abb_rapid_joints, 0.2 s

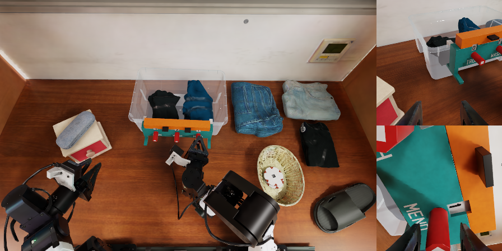R joints 47 116 32 80 55 -71, 368 -56 123, 99 -15 -5, 1 -28 96, 31. L joints 40 37 25 -17 61 27, 249 265 219, 88 -39 -26, -41 -91 1, 32. Camera 60 -15 820, 47 -1 -88, 0 -100 1
T_ROB_R: MoveAbsJ [46.7,116.1,32.0,79.6,55.1,-70.8], vmax, fine, tool0;
T_ROB_R: g_MoveTo 30.9;
T_ROB_L: MoveAbsJ [39.7,37.4,24.8,-17.3,60.7,27.1], vmax, fine, tool0;
T_ROB_L: g_MoveTo 32.0;

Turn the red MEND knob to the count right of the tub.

T_ROB_R: MoveAbsJ [46.9,116.1,32.3,79.3,55.6,-71.7], vmax, fine, tool0;
T_ROB_R: g_MoveTo 10.5;
T_ROB_L: g_MoveTo 31.9;
